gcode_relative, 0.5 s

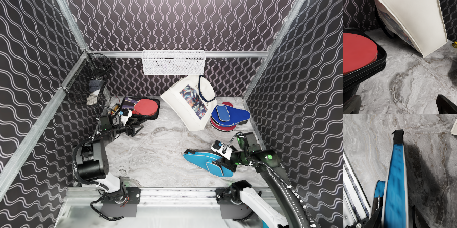R 140 -197 182, 27 51 -82, 87 -49 -1, 35. L 373 244 152, 51 -82 -27, -78 -57 26, 92. Camera -123 38 883, 62 0 -79, 0 -100 0

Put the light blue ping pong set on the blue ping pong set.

T1 G91 G1 X0.0 Y0.0 Z0.0 A0.1 B0.2 C-0.1 S0.0
T2 G91 G1 X0.0 Y0.0 Z0.0 A0.0 B0.0 C0.0 S92.3
